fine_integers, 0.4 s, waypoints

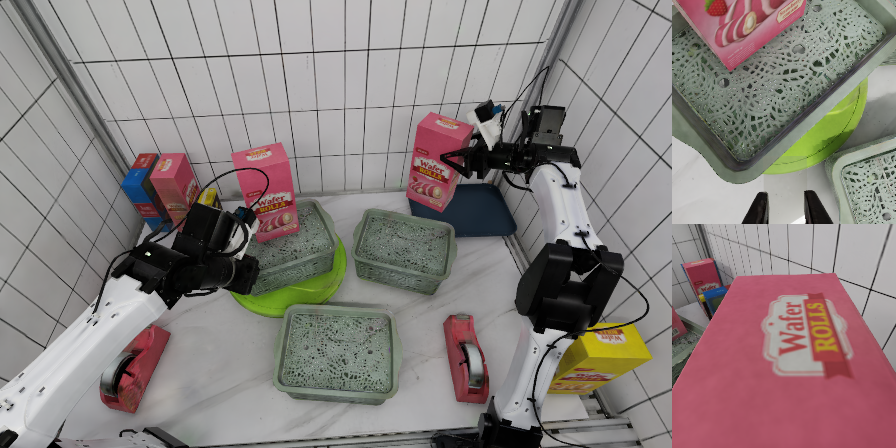R 536 -304 324, 61 74 -28, 77 -64 -3, 61. L 306 149 234, 52 -24 -82, -40 -92 2, 22. Camera -94 -15 818, 66 -2 -75, -6 -100 -2
53597,-30413,32428,-19734,-8943,-14502,6080,30569,14854,23361,28116,-5707,8778,2241

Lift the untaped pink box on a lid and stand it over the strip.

53758,-30585,32547,-19761,-8961,-14616,5030,33751,9301,24324,27761,-5746,10105,1600
